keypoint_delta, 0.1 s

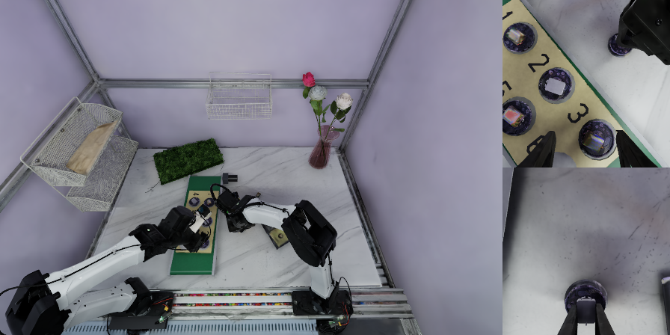R -43 863 405, -6 96 27, 97 -1 25, 15. L -185 795 338, 35 83 43, 77 1 -64, 57. Camera 897, 0 77 63, 100 0 0

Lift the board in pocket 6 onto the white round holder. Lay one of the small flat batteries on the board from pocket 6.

R500505500505500499495500497 L500500500504500497497500503
